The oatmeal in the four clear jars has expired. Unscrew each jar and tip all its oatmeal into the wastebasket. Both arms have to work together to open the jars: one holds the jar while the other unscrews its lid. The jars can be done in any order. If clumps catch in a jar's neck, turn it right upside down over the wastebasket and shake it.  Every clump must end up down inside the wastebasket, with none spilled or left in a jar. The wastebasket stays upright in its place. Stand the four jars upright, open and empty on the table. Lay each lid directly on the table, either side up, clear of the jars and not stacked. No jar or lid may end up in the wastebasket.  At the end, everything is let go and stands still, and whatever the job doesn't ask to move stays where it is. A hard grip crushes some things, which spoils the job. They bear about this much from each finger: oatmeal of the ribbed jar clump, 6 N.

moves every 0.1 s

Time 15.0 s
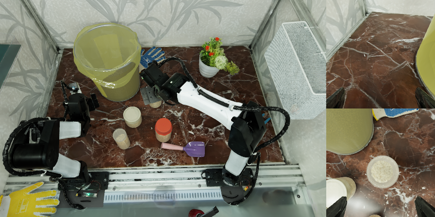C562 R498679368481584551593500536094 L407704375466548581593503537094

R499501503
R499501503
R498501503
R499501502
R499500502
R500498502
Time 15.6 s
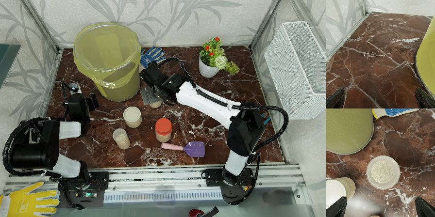C562 R497681368481584550593499536094 L407704375466548581593503537094

R500497502
R500497502
R500497502
R500497501
R500498501
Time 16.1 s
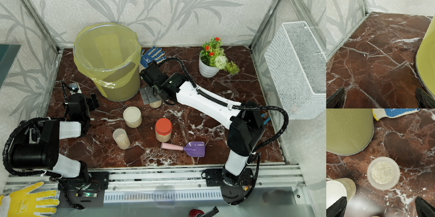C562 R497680369481584551593500536094 L407704375466548581593503537094

hold
hold
hold
R496506511500500501500 L507501488496505500500
R492513521501500502500 L514502476491510499500
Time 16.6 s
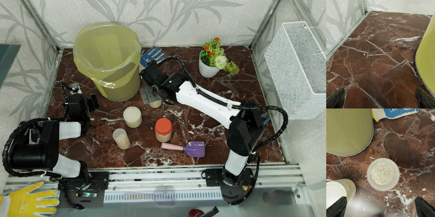C562 R496680370481584552594500535094 L407704374467549581593503536094

R491519525 L519498464490513500500
R493522522 L523494461490515501500
R493516514 L521500466490514502500
R494511509 L524500469491515502500
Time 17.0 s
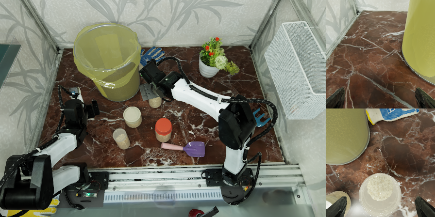C562 R495686377482583553594499533094 L413698364477551583597504524094

R494510506499497501500 L527498470492515502500
R496512504498498500500 L529494472494515502500
R497515502497498500500 L531488474495515502500
R498513501498497500500 L530488476494515502500
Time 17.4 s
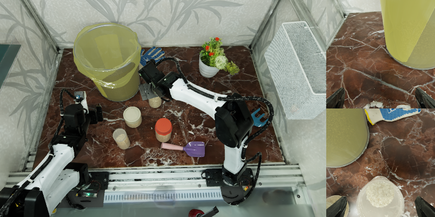C562 R495689379483583553594499533094 L422694357489553584599505509094

R498510501498497500500 L532484477495515502500
R498509500498497500500 L522485485497511501500
R499510498497498500490 L520479485498511501500
R499509497497498500490 L520477482498512500500
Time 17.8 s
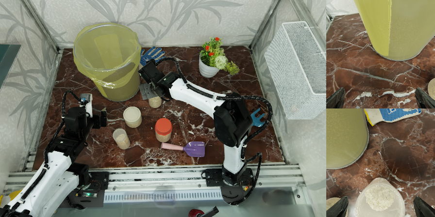C562 R495690380483583553594498533088 L430689352500554584600505497094

R499508496497498500494 L524469479500514500500
R499507496497498500500 L520474483501512500500
R499507496497498500493 L517475480500512500500
R500507497498498500493 L516476477499513500500
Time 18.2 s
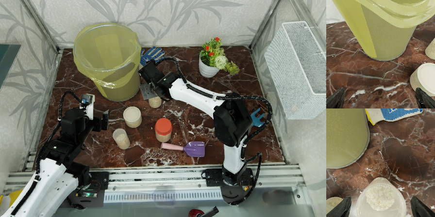C562 R494690380482583552594499534081 L436681347511553584599504485094

R500506497 L520470472500515500500
R501505498 L517474478501513500500
R501504498499499499494 L513474478502513500500
R501502498499499499494 L510473475503513499500
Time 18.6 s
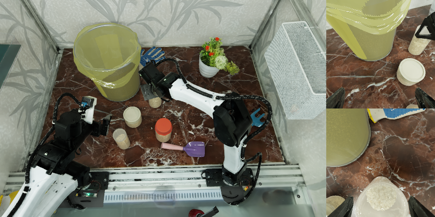C562 R494691379481584551594499535075 L441673340523551583596503472094

L512464471506515498500
L511467477506512498500
R502501500500500500460 L516470477506515499500
R502501499500501500460 L519472475507517500500
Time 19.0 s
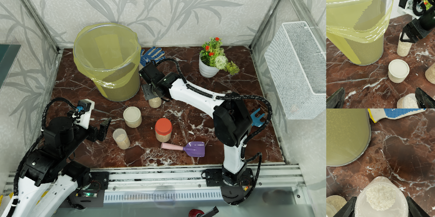C562 R494691379481584551594499535067 L445665333534546582592503460094

R501501499500501500460 L517473478507515500500
R503495496497500499460 L523475478507517499500
R505490492495500498460 L528480478506519499500
R500476488494497501490 L529486480505519500500
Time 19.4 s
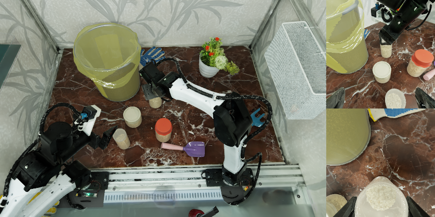C562 R495691378482585549593499536067 L455660326552543574580504441094

R495463485494495504490 L523487484505515500500
R491459488497495507490 L514487492505509500500
R488451485499493511490 L511487496504505499500
R488446479501491513490 L510488497504504499500
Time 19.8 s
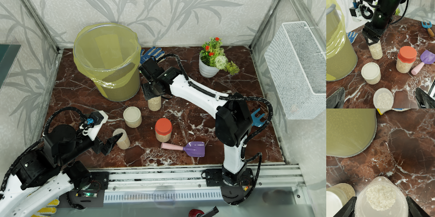C562 R494687374478589541592504539067 L460661322560544567572506431094

R487437474502489516490 L510487497504504499500
R488439480504491515490 L506486500504502498500
R486441476503491516490 L505486502504501497500
R483446471502490516490 L506485501504501497500
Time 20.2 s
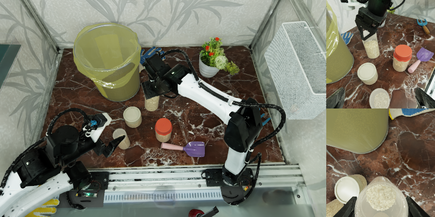C562 R492677369467586538588514545067 L462661321562544564569507428094

R481446464501488518490 L507485500504502497500
R484452471502490515490 L506486501504502497500
R486454468502490516490 L503486503504500497500
R486458465501490515490 L502486503504500496500
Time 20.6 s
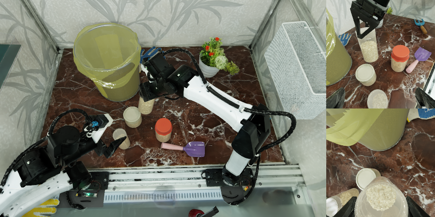C562 R489668360454583533582524552067 L463661320564544563568507427094

R484459459500489516490 L502486502503500497500
R482455457500488518490 L502487502503500497500
R483455460500489518490 L502487502503500497500
R485457465500491518490 L502488502503500497500
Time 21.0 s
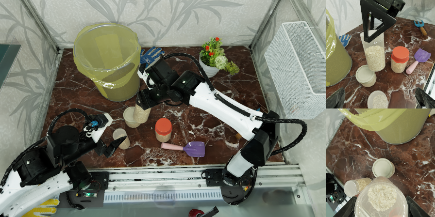C562 R486663349444579525573533560067 L464660320564543563568507427094

R486460471501493517490 L501490502503500498500
R488465480501495514490 L501494501
R489466483502496513490 L500498501
R490466485502496513490
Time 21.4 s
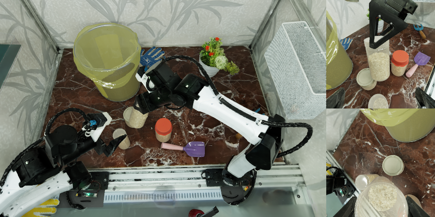C562 R484661343439577520569538562067 L464658321565540564568507427094

R490466484502496513490
R491465484502496513490
R492466485502496513490
R492467486502496512490
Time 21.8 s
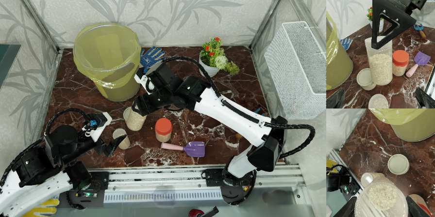C562 R483659340436575517566542563067 L464658321565540564568507427094

R492467486502496512490
R492468486503496512490
R493469488503497511490
R494469491503498511490
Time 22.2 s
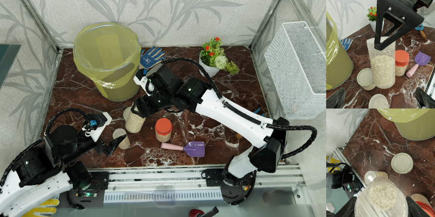C562 R483658338434574515563543564067 L464658321565540564568508427094

R494470493503498510490
R494471494503499510490
R495471494504499510490
R495471495504499510490
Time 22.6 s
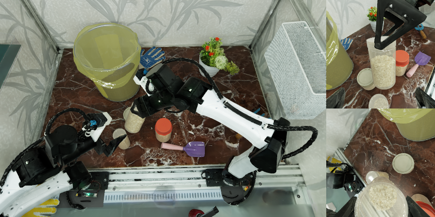C562 R482656337433572516562545564067 L464658321565540564568508427094

R495473495503499509490
R496482498502499506490
R496491500501499503490
R497496501
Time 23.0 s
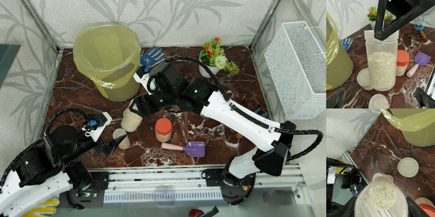C562 R481651336428568516559547566067 L464658321565540564568508427094

R498497501
R498498502
R499499501
hold
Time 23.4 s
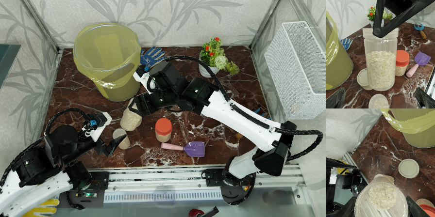C562 R481650336427567516558547566067 L464658321565540564568508427094

R499502501
R499502501
R500502501
R500503501
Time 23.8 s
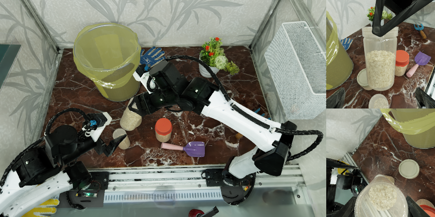C562 R481650336427566517558547566067 L464658321565540564568508427094

R500504500
R500504500
R500503500 L511501509501500497500
R500503500 L523501517503501494500
R500502500 L529508523502501495500
L529513523501501497500
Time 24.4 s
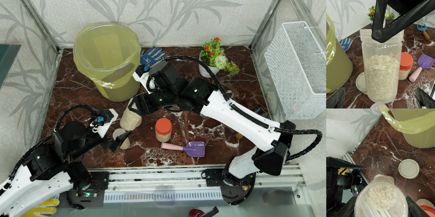C562 R481650336427567516558547566067 L468661326564541565569507428094

L523510518502502497500
L518506513502502497500
L514504509502502497500
L511504506502502498500
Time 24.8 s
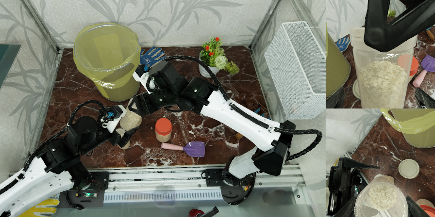C562 R481650336427567516558547566067 L473665331563542565569507428094

L508504504501502498486
L505502501501502498486
L504500500501502498492
L504500499
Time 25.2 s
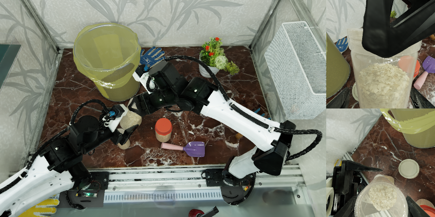C562 R481650336427567516558547566067 L474665332563541566570507429081

L504501498
L504502498
L503502499500502499490
L502501499500501499490
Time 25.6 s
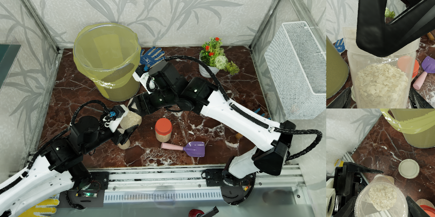C562 R481650336427567516558547566067 L474666331564541565569507428074

L501500499500501499494
hold
hold
hold
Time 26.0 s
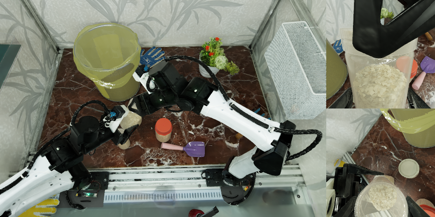C562 R481650336428567516558547566067 L475666331565540564568507427071

L499499500500499500460
L499499500500499500460
L499499500501499500460
L500499500501500500460
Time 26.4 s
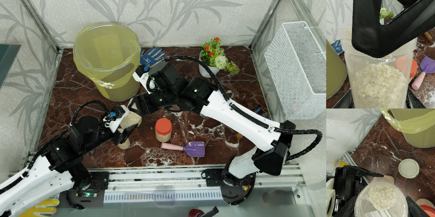C562 R481650336427567516558547566067 L475666331565540564568506427064

L500499500501500500460
R500500499503493502490 L500499500497507498490
R499499498506486505490 L500500500494513496490
R499499497509479507490 L501499499491519495490
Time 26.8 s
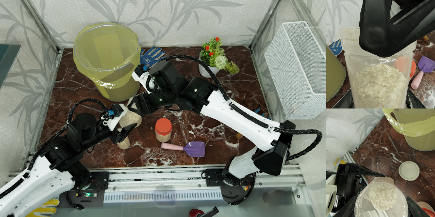C562 R480650337425565515554546571067 L474666332570540559563504423064

R499500492509473508490 L503501496488523494490
R500499488509471508490 L505499493487525494490
R500498485509469509490 L505498491486526493490
R501500482508469509490 L504500490486527493490
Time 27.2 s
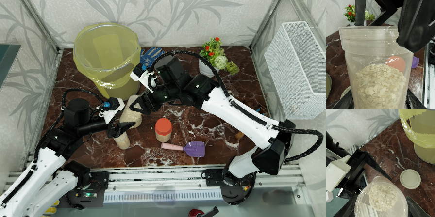C562 R480649338419559504534540585067 L475665333583539539545493411064

R501502481507468509490 L503501489485527493490
R501503481506468508490 L502501488485527493490
R502503481506469508490 L501500488486526493490
R503502479505469507490 L501498487486526493490
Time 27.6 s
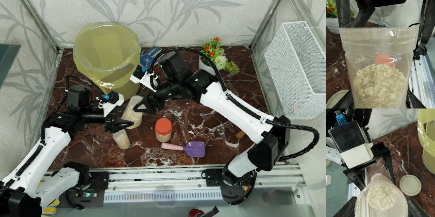C562 R481651338417555490511533594067 L475668334591539512522478405064

R504499478505470508490 L501495487487526492490
R503493481506470509490 L500493488491519493490
R503491484508470510490 L499493487494512494490
R502487485508471510490 L499493486496506496490
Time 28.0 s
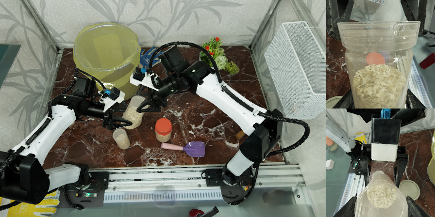C562 R481651337419553475486524596067 L476668333593536494505472404064

R504485490508475510490 L500492488495504496490
R505483493507479510490 L501493491495503497490
R505484494505484509490 L500495492494502498490
R505485496504486508490 L500498493495502499490
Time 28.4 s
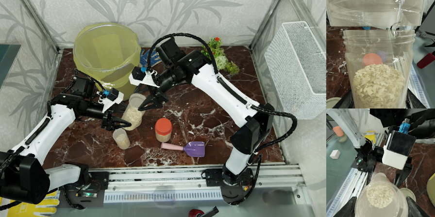C562 R481645337420550466467511594067 L475667332594534492503470405064

R506492495502486506490 L501497496496501498490
R508498495500486503490 L501495498498501498490
R510502496499487502490 L501494500
R510504493497490500490 L501494500
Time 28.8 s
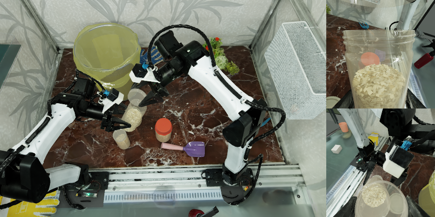C562 R481642339422548461455500589067 L475667331594534491502468405064

R509504491495493499490 L501496500
R508505490493496498490 L501498500
R507504492492498498490
R505505493491499498490
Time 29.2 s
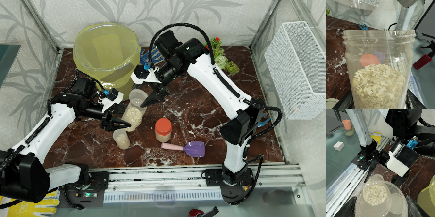C562 R482642338423549458451498587067 L475666331594533490502467405064

R505505494491499498490
R504505496492500498490
R503505498494500498490
R502503498496500499490
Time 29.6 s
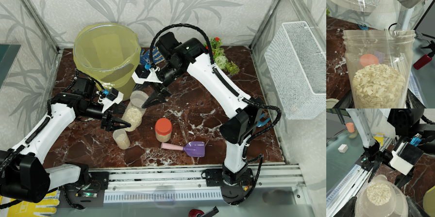C562 R483642337424547455451504587067 L475666331594533490501468405064

R501503498
R500502499
hold
hold
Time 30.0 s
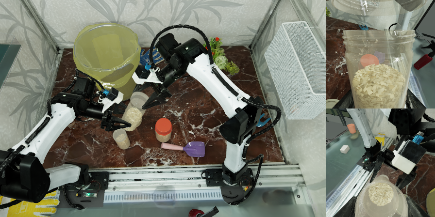C562 R483643336424547454451506587067 L476666331594533490501468405064

hold
R513507501501501498490
R527513501502501497490
R536521503504502495490
R540518503508502495490
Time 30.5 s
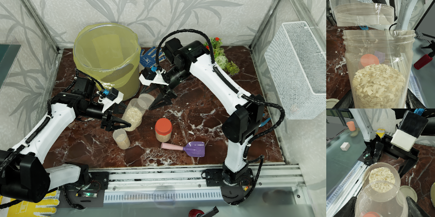C562 R490650339425548454454511588067 L476666331594533490502468405064

R537517501511501495490
R535521502512501493490
R534526504512501492490
R534529507512501491490
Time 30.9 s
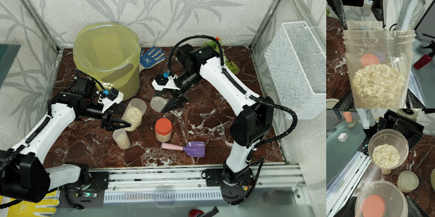C562 R500658340427554458456510589067 L476666331594533490502468405064

R534530509513501491490 L499494505496497501490
R534529510513501490490 L498488511493495502490
R533528509513501490490 L497483515490494503490
R534527510513501490490 L496478521487492504490
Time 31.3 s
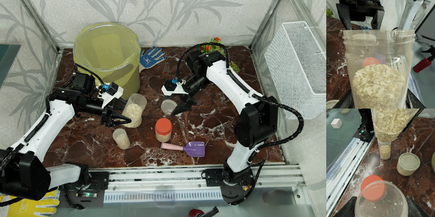C562 R510668343430561463460509591067 L476662334594532492504464407064

R535529510513501490490 L493477524484489505490
R535528510513500490490 L492476525483488505490
R535529510513500490490 L491476526482487506490
R535528511513500489490 L491477527482486506490
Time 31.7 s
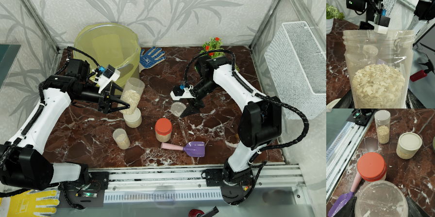C562 R520679346434568469463507593067 L474651343595532497513453413064

R535528510512500489490 L490479528482486507490
R536528511512500489490 L489480528482486506490
R537529511512501489490 L489480530482486506490
R536528511512501489490 L489482529482485506490
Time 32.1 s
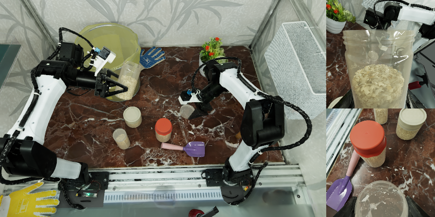C562 R530689349438574474467505594067 L472641352594534503524442422064

R536528512512501489490 L489484530482485506490
R536527514513500489490 L488486532482484506490
R534526513512500490490 L488488532484485506490
R531530510510500491490 L486490535483483505490
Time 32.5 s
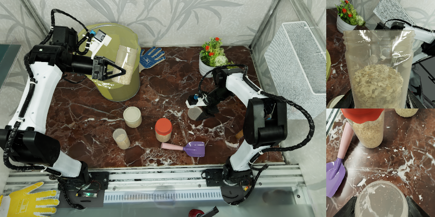C562 R539698352442579481470501596067 L470634361593537510534433434064

R527536506508500492490 L485490538482482505490
R520531504506499492490 L487494532485484505490
R514531503504498493490 L486495533483482504490
R509531502502498494490 L485495534481480504490
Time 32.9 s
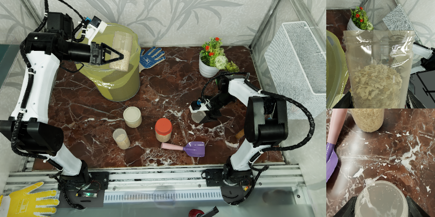C562 R544707352444581485471498596067 L468628371590539517542425449064

R507531500500498495490 L484491539480477503490
R507528499500499495490 L484490542480476503490
R506523499501499495490 L485492539479476502490
R506521497500499495490 L485492538480476501490
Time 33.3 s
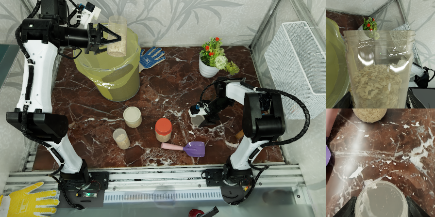C562 R544714351444581483471500596067 L466622381587541526548418468064

R506516498500499496521 L486495532482478500490
R506511499500499496521 L487497528484480499490
R506504498499499496519 L488502520468475492490
R506499495498499495500 L490505514453469485490
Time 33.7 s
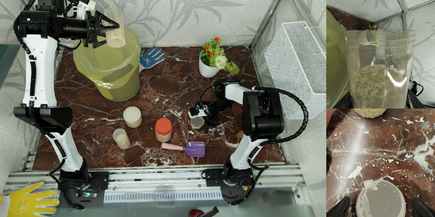C562 R544717351444581483471500596086 L464618387585542533545411497064

R506487496498499495500 L490508510444466481490
R506478496498499495500 L491508509445467481490
R506471498499499496500 L491507509452471483490
R506474499501499496500 L491507509466478489490
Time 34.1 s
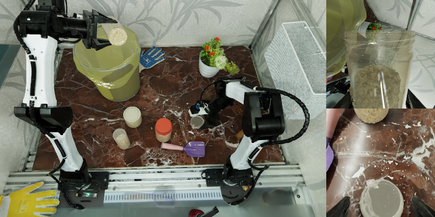C562 R544713351445581481471502596086 L464618387584542534521416550064

R506476498501499496500 L491507509472481492490
R506479497500499496500 L491506508476483493490
R506480499501499496500 L491506508477484494490
R506481500501499496500 L491506509480485495490
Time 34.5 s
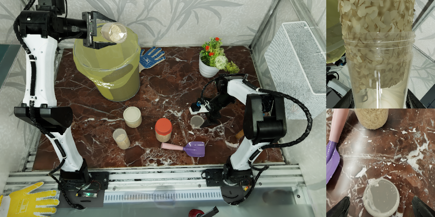C562 R544709351445581481471502596086 L465618387585541534508428569064

R505482499502499496500 L492506509483486496490
R505482499502499496500 L492507509484487497490
R505482499502499496500 L492508509485488497490
R505482500502499496500 L492507509486488497490
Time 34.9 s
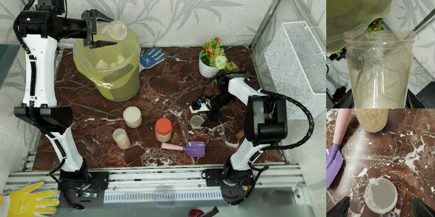C562 R544705351445581481471502596086 L465617387585541534496441581064

R505486499502499496500 L492507508489490499490
R505489498501499496500 L492507508493492501490
R505491498501499496500 L491505507497493502490
R505492499502499496500 L491506507499494503490
